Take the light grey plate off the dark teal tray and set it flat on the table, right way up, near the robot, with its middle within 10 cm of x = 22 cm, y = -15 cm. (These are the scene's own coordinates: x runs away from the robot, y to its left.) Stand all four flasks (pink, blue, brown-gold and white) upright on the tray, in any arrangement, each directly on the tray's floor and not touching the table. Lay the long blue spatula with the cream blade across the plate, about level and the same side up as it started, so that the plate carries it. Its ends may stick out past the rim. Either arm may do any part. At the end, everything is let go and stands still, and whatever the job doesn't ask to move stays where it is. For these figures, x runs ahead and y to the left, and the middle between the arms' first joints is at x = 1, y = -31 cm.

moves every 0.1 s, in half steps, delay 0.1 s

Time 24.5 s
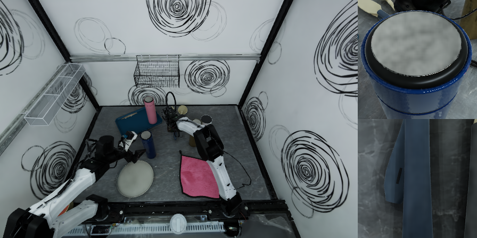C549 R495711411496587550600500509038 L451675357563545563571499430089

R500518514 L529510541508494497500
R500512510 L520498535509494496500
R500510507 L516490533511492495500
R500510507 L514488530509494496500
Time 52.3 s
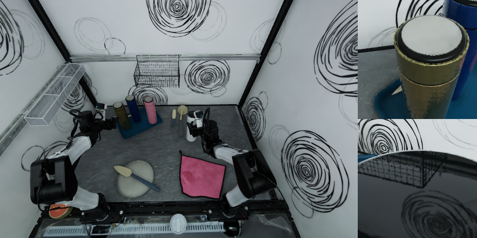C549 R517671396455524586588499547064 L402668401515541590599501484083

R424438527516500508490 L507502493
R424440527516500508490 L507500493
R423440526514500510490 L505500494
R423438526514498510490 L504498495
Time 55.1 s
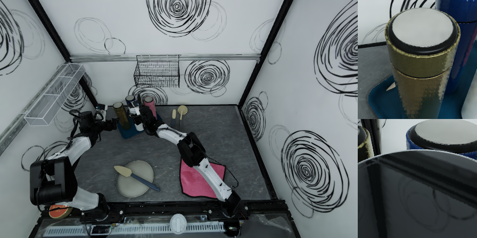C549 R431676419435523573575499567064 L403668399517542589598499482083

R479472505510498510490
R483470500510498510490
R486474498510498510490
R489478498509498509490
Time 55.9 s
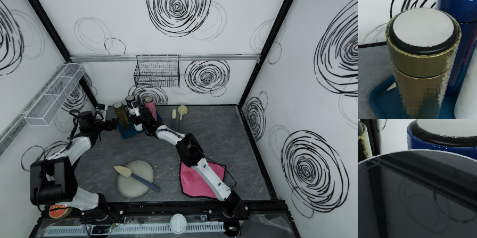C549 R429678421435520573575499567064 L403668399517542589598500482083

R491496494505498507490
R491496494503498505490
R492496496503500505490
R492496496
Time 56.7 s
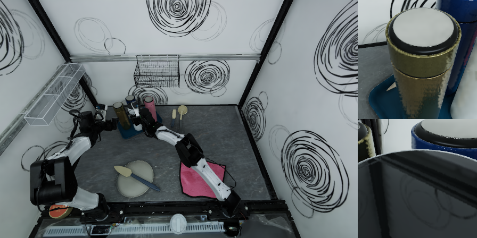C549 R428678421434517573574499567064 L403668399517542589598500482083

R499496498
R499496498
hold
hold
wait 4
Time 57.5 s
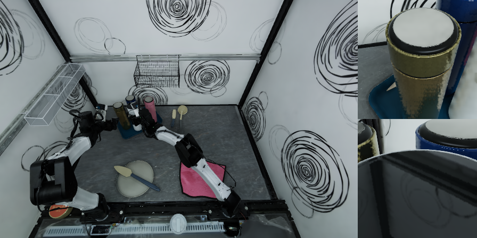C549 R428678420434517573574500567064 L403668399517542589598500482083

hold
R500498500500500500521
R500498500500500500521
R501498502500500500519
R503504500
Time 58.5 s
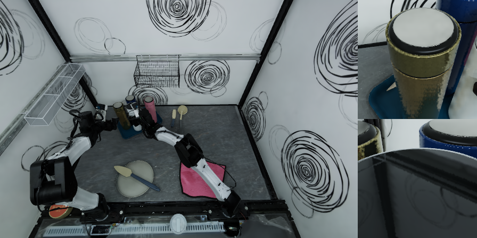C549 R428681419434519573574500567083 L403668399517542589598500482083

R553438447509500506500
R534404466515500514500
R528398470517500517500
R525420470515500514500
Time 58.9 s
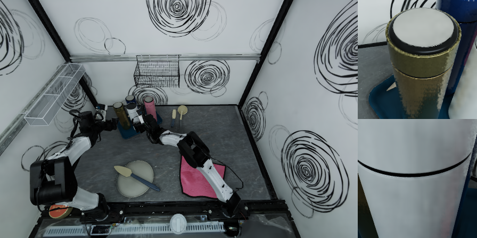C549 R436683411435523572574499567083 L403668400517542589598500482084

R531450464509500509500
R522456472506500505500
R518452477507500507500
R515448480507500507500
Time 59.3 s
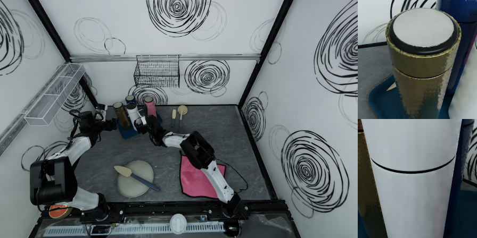C549 R441681406434521572574499567083 L403668400517542589598500482084

R515452480507500507500
R514452482507500507500
R512454482507500507500
R514458482506500505500
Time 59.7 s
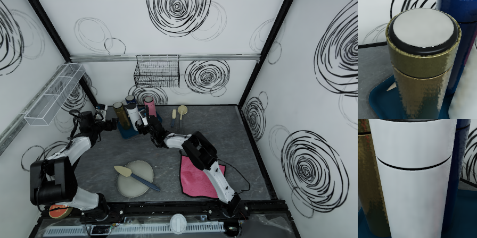C549 R443679404434521572574499567083 L403668400517542589598500482084

R514458482506500505500
R510458486506500505500
R506458491507500507500
R503460493507500507500
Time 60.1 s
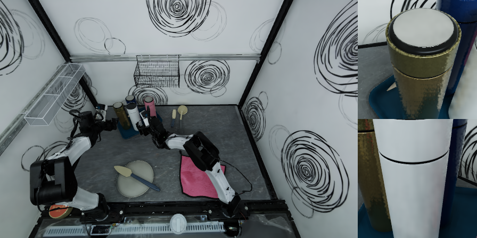C549 R445678402434520572574499568083 L403668400517542589598500482084

R503464493506502505500
R501464494505502504500
R501464494505500504500
R502468496505500504500
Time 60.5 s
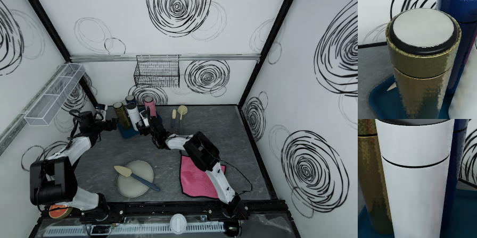C549 R444676401434519572574499568083 L403668400517542589598500482084

R504478499
R503494500
R501506502
R501510502
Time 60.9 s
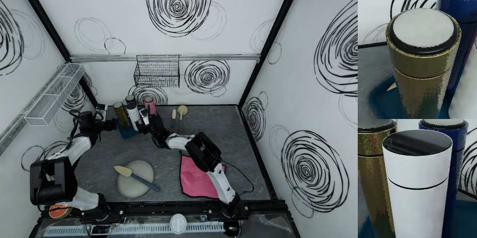C549 R444673401433516573574499568083 L403668400517542589598500482084

R501508502
R501508502
R501508502
R501508502
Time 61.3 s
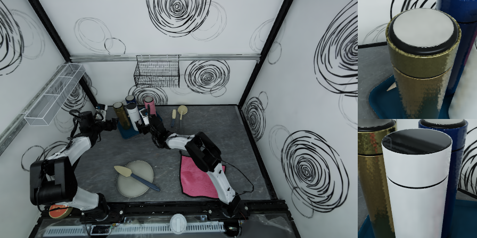C549 R444673401433516573574499568083 L403668400517542589598500482084

R501508502
R501506502
R501506502
R501506502
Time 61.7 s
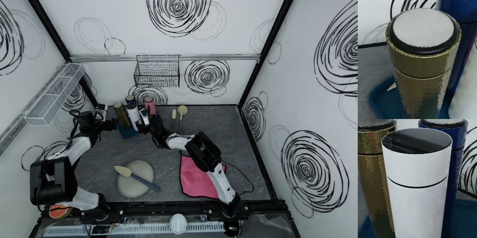C549 R444673401433516573574499568083 L403668400517542589598500482084

R501506502
R500506500
R500506500
R500506500
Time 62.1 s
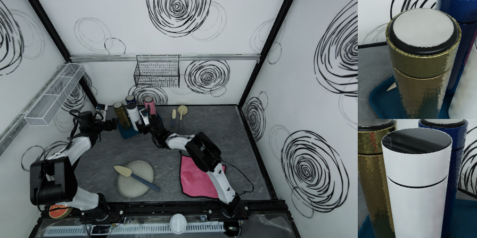C549 R445673401433516573574499568083 L403668400517542589598500482084

R500504500
R500504500
R500504500
done
